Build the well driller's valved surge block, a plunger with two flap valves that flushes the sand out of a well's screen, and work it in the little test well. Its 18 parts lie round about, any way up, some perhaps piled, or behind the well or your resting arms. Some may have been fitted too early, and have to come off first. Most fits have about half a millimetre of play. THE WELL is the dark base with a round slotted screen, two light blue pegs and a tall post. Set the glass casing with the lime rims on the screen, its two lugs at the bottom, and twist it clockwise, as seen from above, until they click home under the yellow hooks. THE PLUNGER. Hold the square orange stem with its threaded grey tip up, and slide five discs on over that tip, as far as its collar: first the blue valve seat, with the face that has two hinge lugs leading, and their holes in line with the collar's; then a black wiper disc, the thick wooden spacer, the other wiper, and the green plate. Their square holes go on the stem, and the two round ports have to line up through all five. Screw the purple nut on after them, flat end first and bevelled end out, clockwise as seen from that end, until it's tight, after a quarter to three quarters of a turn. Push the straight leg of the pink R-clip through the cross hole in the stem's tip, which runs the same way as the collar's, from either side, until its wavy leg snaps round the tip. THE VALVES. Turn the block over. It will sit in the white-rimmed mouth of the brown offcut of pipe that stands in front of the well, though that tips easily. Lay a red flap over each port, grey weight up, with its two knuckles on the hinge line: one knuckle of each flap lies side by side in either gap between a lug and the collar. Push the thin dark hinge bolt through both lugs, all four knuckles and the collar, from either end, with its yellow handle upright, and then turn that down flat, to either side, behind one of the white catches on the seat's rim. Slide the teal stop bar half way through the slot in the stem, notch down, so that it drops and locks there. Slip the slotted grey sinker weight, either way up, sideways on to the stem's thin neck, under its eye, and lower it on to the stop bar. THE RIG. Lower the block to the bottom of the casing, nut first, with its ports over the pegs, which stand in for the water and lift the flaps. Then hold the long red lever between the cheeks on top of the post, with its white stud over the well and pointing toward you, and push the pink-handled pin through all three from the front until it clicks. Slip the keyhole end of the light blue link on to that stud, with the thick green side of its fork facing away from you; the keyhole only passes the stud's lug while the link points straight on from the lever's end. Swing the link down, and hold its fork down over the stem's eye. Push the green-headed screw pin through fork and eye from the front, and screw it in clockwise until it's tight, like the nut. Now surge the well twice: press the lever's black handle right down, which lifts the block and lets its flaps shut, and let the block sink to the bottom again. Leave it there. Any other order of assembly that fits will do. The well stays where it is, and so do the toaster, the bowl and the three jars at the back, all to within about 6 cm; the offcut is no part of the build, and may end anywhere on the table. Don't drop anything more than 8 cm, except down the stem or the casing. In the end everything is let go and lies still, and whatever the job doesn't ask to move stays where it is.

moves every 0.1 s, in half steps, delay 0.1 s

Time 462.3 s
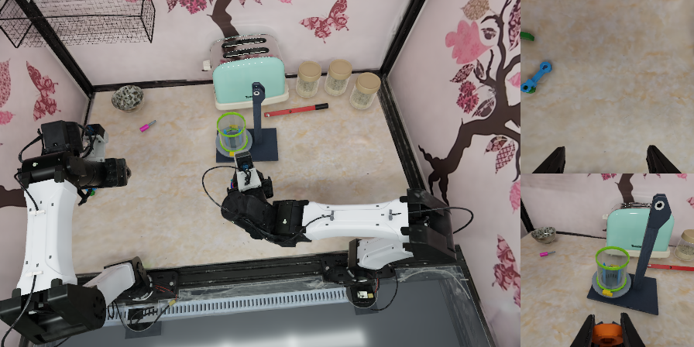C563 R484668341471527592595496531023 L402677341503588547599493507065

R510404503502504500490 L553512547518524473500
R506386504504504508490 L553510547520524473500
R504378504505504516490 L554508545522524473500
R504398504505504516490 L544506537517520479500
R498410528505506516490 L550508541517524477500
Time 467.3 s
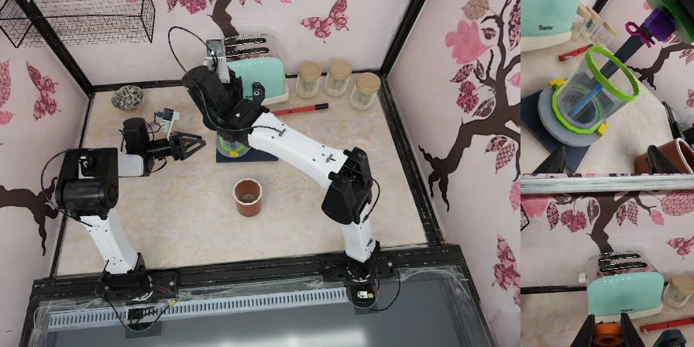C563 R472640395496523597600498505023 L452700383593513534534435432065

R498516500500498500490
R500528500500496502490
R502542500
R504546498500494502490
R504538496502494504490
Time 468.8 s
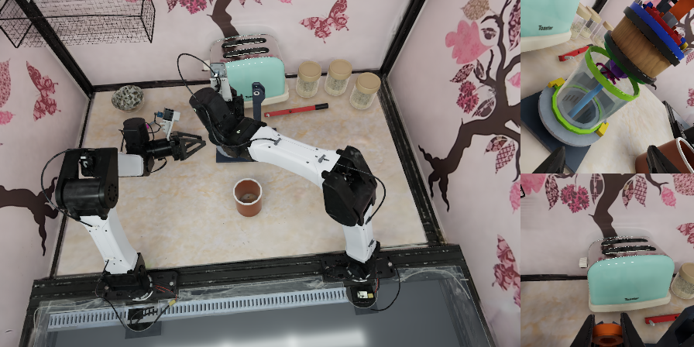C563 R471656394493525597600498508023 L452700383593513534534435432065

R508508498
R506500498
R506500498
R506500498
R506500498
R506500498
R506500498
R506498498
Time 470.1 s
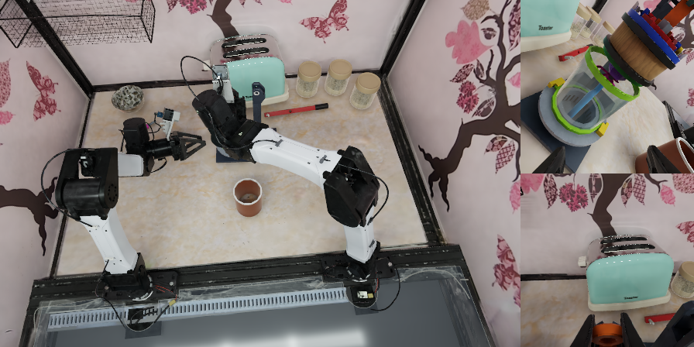C563 R472657394493524597600498508023 L452700383593513534534435432065

R500504500
R500504500
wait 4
R498502506500502498490
R497502510498504498490
R497502510
R498502508
R498504508
R496506506498502496490
R496506506498502494490
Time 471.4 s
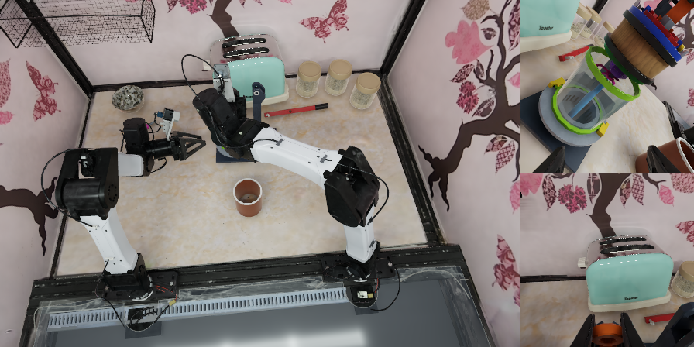C563 R473656394493524597600500507023 L452700383593513534534435432065

R496506506498502496490
R496508506
R496514506498502496490
R498520504496502494490
R498520504496502494490
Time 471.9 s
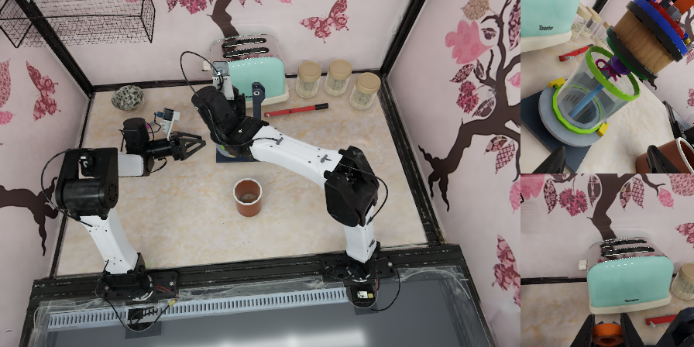C563 R472655395493524597600500507023 L452700383593513534534435432065

R500510502
hold
R502492500
R502490500
R502494498
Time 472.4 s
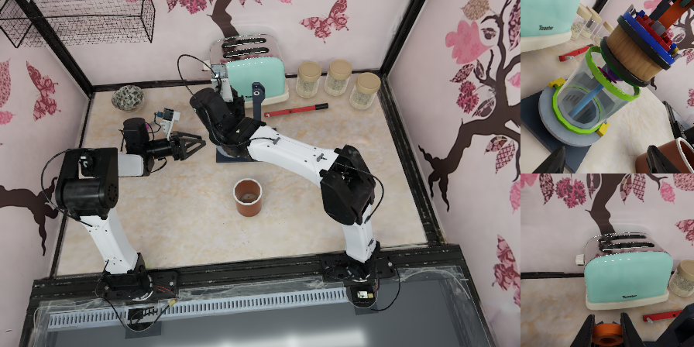C563 R472658395494526596600497507023 L452700383593513534534435432065

R500494500
R500500500
R500506500
R498510500
R498516500
R498522500
R500528498
R500536498
R500540498
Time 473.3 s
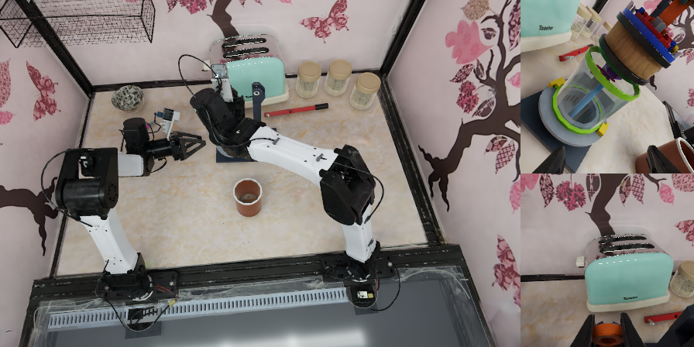C563 R472658395495525597600498506023 L452700383593513534534435432065

R500538498
R498536498
R498538498
R498540498
R498546498
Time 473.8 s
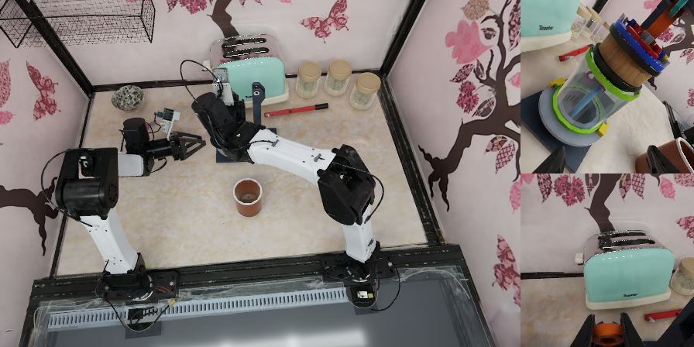C563 R472661395495525597600498506023 L452700383593513534534435432065

R498552498
R498554498
R496558500
R496560500496496498490
R496554502496496498490
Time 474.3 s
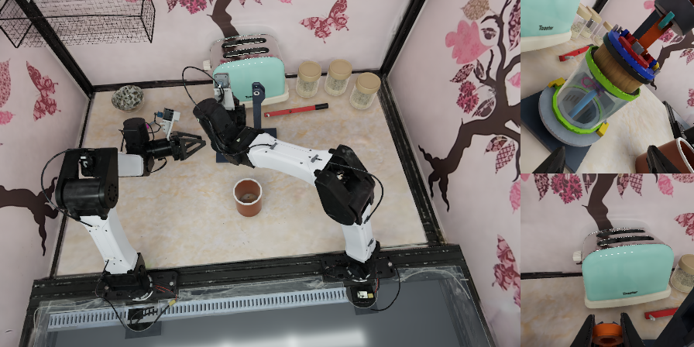C563 R473665395496524597600498505023 L452700383593513534534435432065

R496548500496496498490
R496546500496496498490
R496546500496496498490
R496542500496496496490
R496538500496496496490
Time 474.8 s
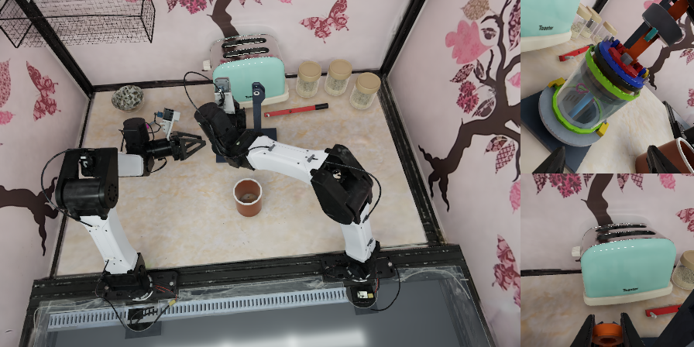C563 R473668395496524597600498505023 L452700383593513534534435432065

R498534498496496498490
R498532498496496498490
R498532498496496498490
R496526500496496498490
R498518500
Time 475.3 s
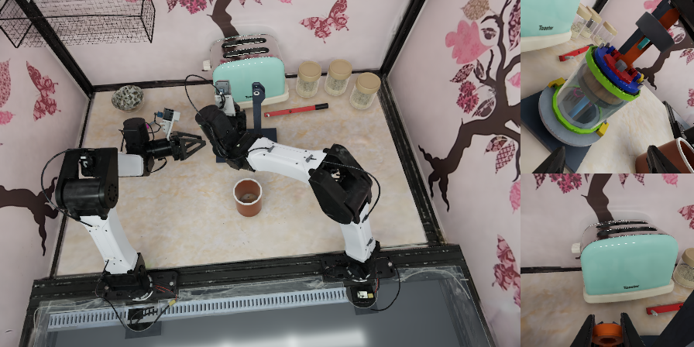C563 R473671395495525597600498506023 L452700383593513534534435432065

R498512498
R498506498
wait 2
R500512498
R498522498
R498530500500500498490
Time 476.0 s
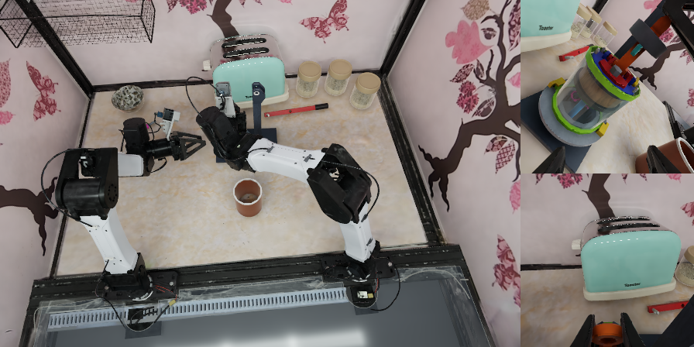C563 R472673395494525597600498506023 L452700383593513534534435432065

R498534500
R498534500502500498490
R498528500
R498520500
R498516500
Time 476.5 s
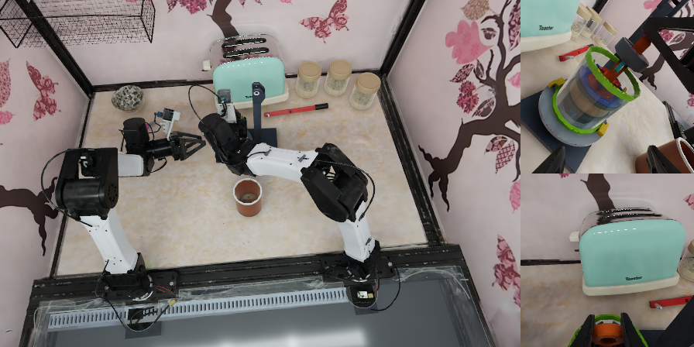C563 R472680395494526597600498506023 L452700383593513534534435432065

R498512500
R500512500
R498512500
R498508500
hold
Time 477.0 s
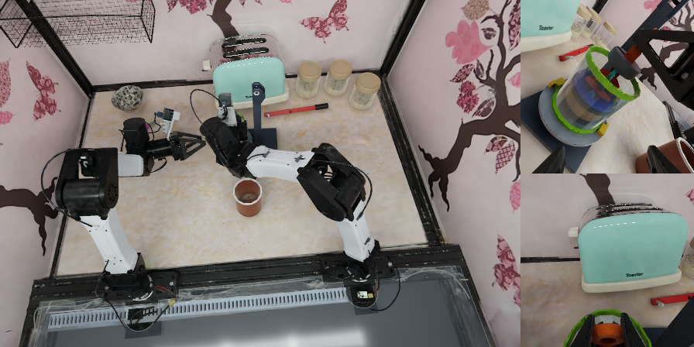C563 R473682395494525597600498506023 L452700383593513534534435432065

hold
hold
R500500500500500498514
R502500500500500498512
R502500500500500498511
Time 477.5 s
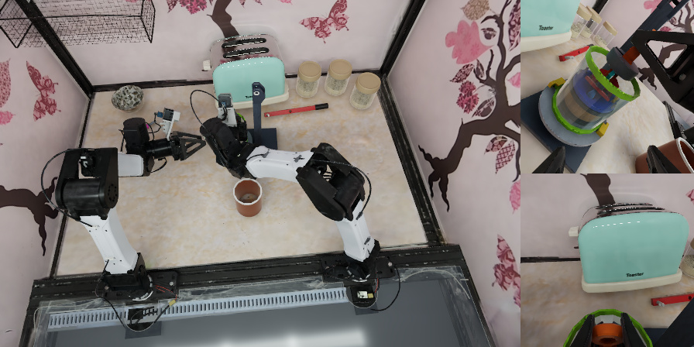C563 R472682395494523597600499506034 L452700383593513534534435432065

R502508498
R502514496494500494500
R502514496494500494500
R505510476494500494500
R506502458494502494500
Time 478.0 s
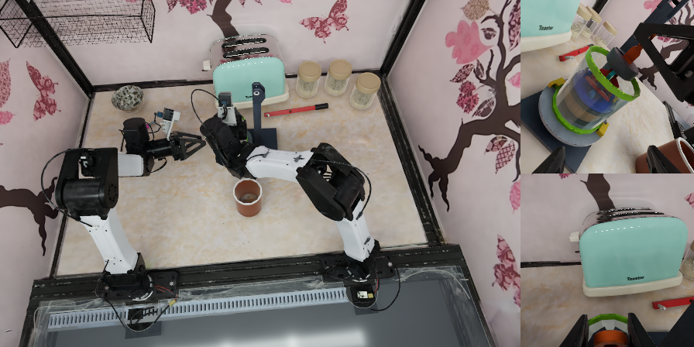C563 R472682395495523597600498506034 L452700383593513534534435432065

R508500462
R505486454
R506474458
R510472459
R510476469
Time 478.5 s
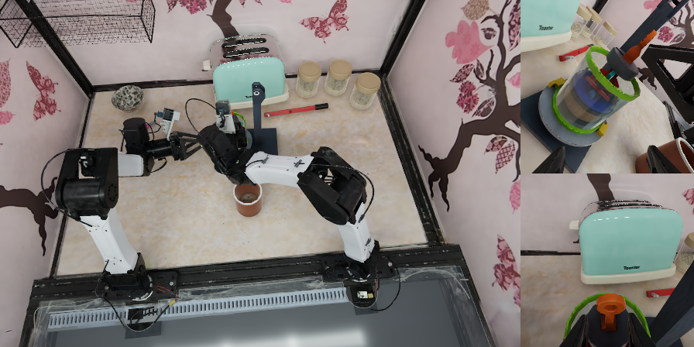C563 R472683389496526597600494506034 L452700383593513534534435432065

R510480473
R509484475
R508484472
R506482472
R506480472
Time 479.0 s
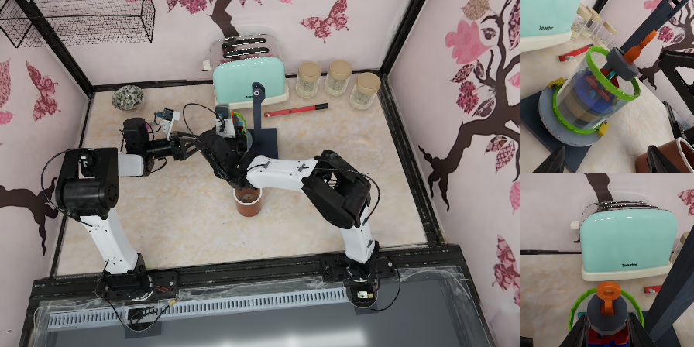C563 R472681384496525597600494506034 L452700383593513534534435432065

R508482472502500506500
R507484478
R507484484
R505482490502500506500
R504482492500500506500
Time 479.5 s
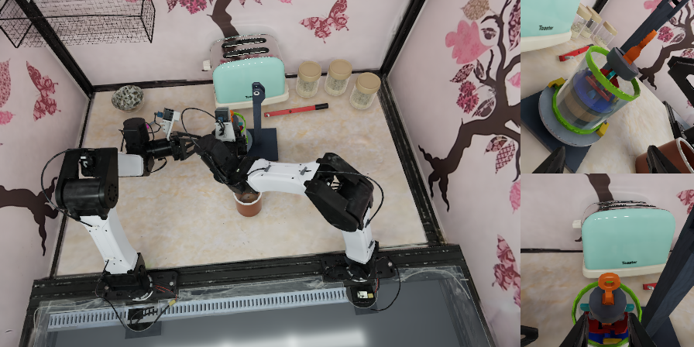C563 R473681382496525597600494506034 L452700383593513534534435432065

R505484490500500506500
R504484492500500506500
R504486492
R502494494
R500502496
R500508498
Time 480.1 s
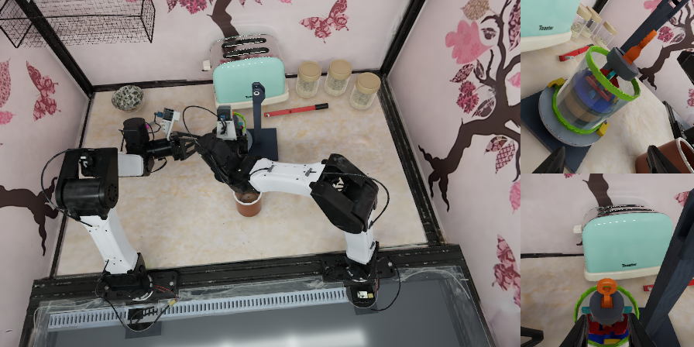C563 R473678381495525597600498506034 L452700383593513534534435432065

R500506500
R500504500
hold
hold
R526516499493504512493 L486506503496500504467
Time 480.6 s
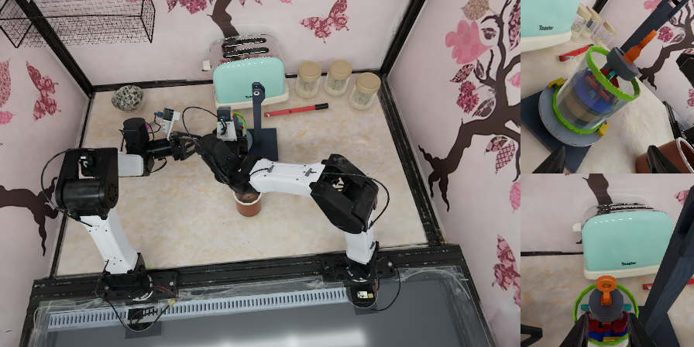C563 R473679381495525597600497506034 L452700383593513534534435432065

R552530499489508523493 L470512506491498510467
R552528499487508523495 L472512504491500510481
R560524503486510533500 L460516500489500511500
R564524506484510541500 L456520493485500515500
R552524501484508533500 L465516490487502511500
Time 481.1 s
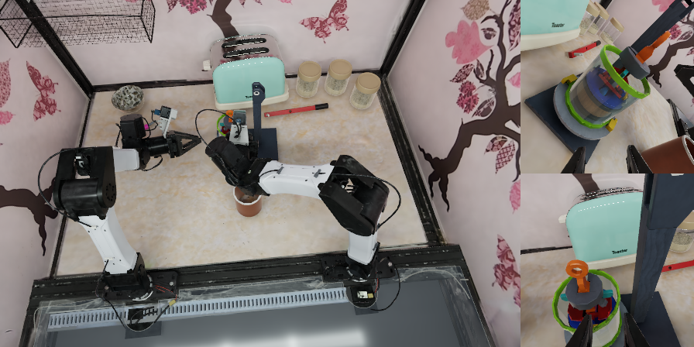C563 R482684379497531595600508501028 L447701385592519534538435435032

R554526501484508537500 L458512494493502516500
R556528501482510541500 L452514493495502518500
R550528499484508533500 L460510496497502516500
R556526503484510535500 L448516499497500520500
R556530501484510539500 L442524499497502522500
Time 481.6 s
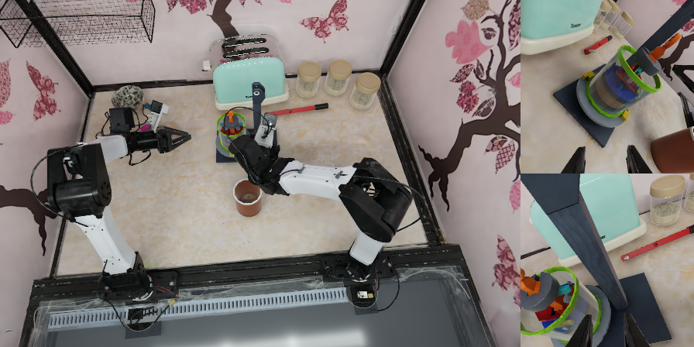C563 R495689379497540592596528491028 L439700387590527535544439434032

R546528499486506531500 L450524499497502520500
R544524507486506533500 L440522505501502524500
R535520510486506535500 L434524506502502528500
R537520510486506535500 L427524514504502530500
R539520516486506537500 L419528515506502532500
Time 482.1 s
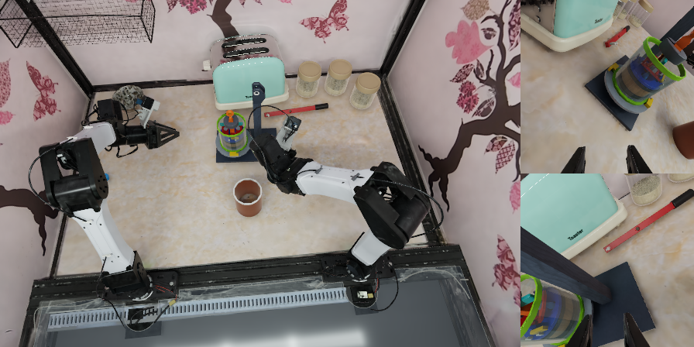C563 R506694379495548587588543481028 L427702393584539537553450431032

R533520518488504537500 L419532513506502532500
R529520522488504537500 L419536513506504532500
R513512519492502530500 L442530503501504524500
R510508527492502530500 L442532505501504524500
R514510533492502532500 L438536506501504524500
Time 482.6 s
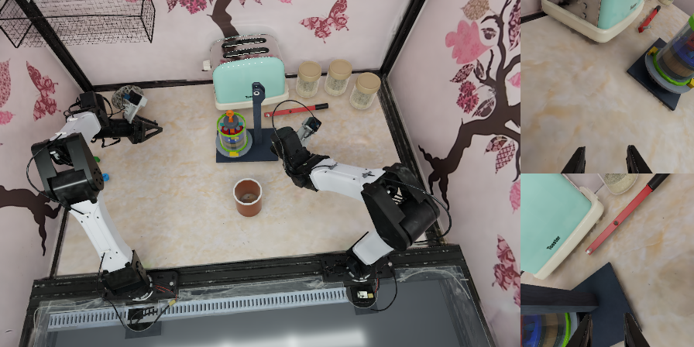C563 R515699382492555583578556471028 L412705399575551541561468428032

R526518542488504533500 L425538516503502526500
R529524552486506533500 L417544515502500528500
R521530555486506533500 L415548513502500528500
R513532561486504533500 L419548511500502528500
R510522575488506535500 L421546516502502528500
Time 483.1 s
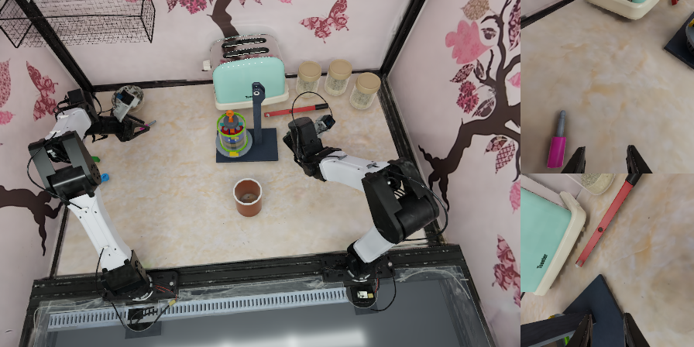C563 R524704389488561578564565459028 L397711406565561545566484426032

R511516585490506537500 L421544518505502526500
R507514581490506533500 L431540514503502522500
R512520579488506535500 L456530503499502514500
R514526577486506535500 L478520491496502506500
R514528569486506533500 L495512484494502500500
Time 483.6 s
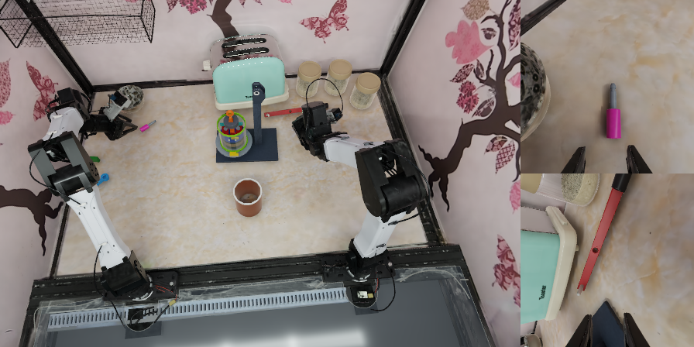C563 R529707403482564575547572449028 L384717411555568549567499426032

R518534567482506533500 L501508486494502498500
R516536565480506533500 L501508486494502498500
R514534563482506531500 L501508486494502498500
R515532555485506525500 L499506488494500498500
R514530543489506521500 L498506492
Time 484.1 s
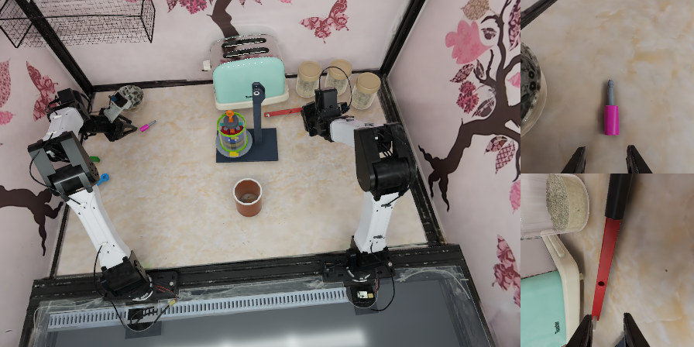C563 R535712417476566571529574440028 L384718410555568548566499425032

R510526539491504518500 L498504494
R510522535493504514500 L498504498
R510520531493502512500
R510518527495502510500
R509518525496502508500
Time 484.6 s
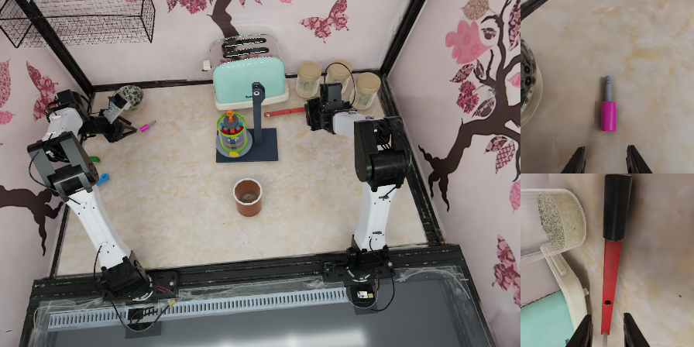C563 R538714423473567569519574436028 L384718409556569546566497425032

R509520525496502508500
R509520525496502506500
R511520525496502506500
R509520519496500504500
R505518514
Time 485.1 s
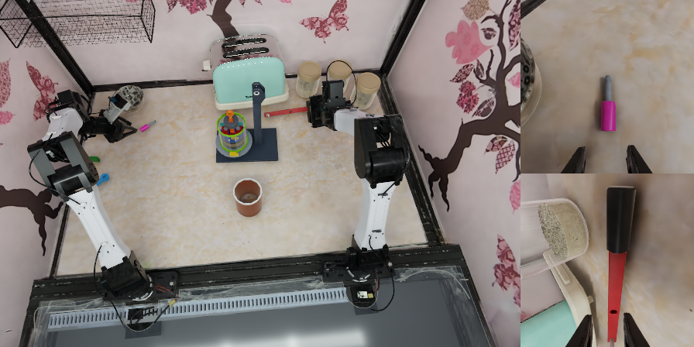C563 R539714426473567569515574434028 L384718409556569546566497425032

R503518510
R501516510
R501516510
R501516510
R504514508
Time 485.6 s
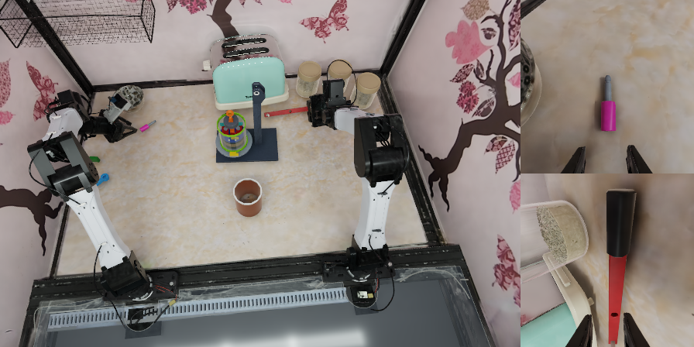C563 R539715427473567569515573434028 L384718409556569546566497425032

R504510504
hold
hold
hold
hold
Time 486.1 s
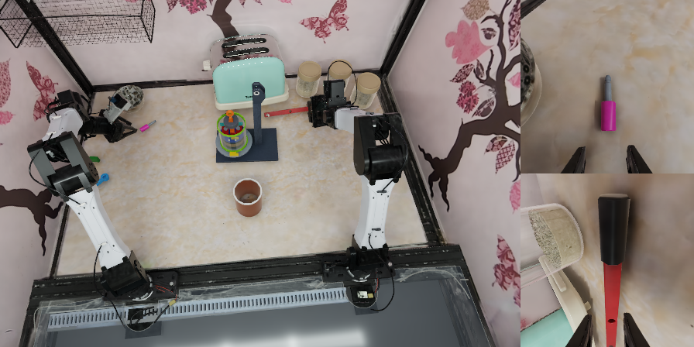C563 R540717427472568568514573433028 L384718409556569546566497425032

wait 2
R495514510 L510512509
R493526518498498500500 L515524513502500500500
R493528518 L517528513
R493526516 L524536509
R491518512 L528540506
